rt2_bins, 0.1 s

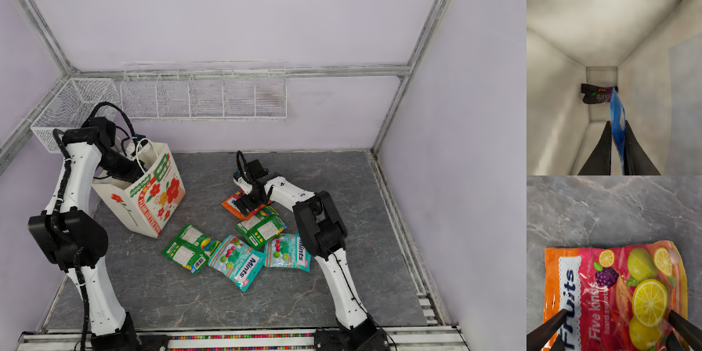R 473 -20 15, 32 31 -90, 68 -74 -1, 96. L 445 316 206, 27 -27 -93, -36 -92 16, 13. Camera -112 -59 881, 64 -1 -77, -2 -100 0

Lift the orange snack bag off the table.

0 128 128 128 128 128 128 1 129 128 113 130 129 127 229
